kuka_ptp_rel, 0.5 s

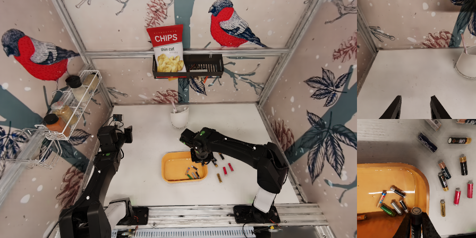R joints 52 105 84 -70 12 48, 236 -64 107, 14 -14 -98, 4 -99 14, 13. L joints 9 63 37 3 12 3, 366 323 213, 92 -6 -39, -6 -100 1, 37. Camera -109 55 858, 63 0 -77, -1 -100 -1

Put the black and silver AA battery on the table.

R: PTP_REL {A1 -6.48, A2 -3.40, A3 -3.88, A4 2.72, A5 -1.41, A6 -6.86}
R: GRIP(6.4)
